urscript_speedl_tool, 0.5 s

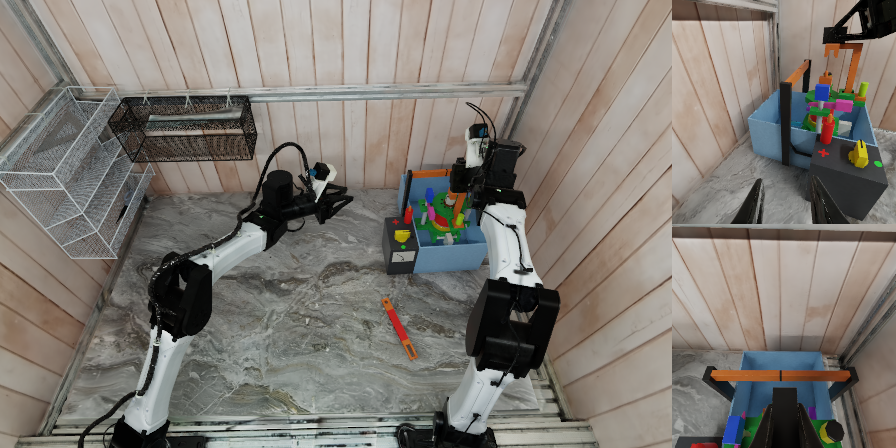R 286 607 663, -6 44 90, 100 1 6, 16. L 5 682 651, 91 12 39, 39 0 -92, 32. Camera 903, -2 78 63, 100 3 0

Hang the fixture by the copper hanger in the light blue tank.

speedl(in_tool([-0.024, 0.000, 0.059, -0.01, 0.01, 0.00]), a=5) # right
rq_move(255) # right
speedl(in_tool([0.000, -0.001, 0.000, 0.00, 0.00, 0.00]), a=5) # left
rq_move(167) # left
